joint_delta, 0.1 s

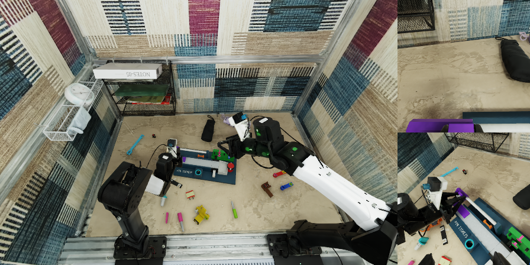R joints 37 73 71 -27 -14 14, 297 -32 304, 53 70 -48, 63 -70 -33, 52. L joints -21 101 27 58 -9 -2, 410 179 94, 94 -19 -28, -20 -98 -1, 18. Camera -109 69 863, 63 0 -78, -2 -100 -1

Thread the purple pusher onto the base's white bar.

R500500500500500500501 L485501504502482491498
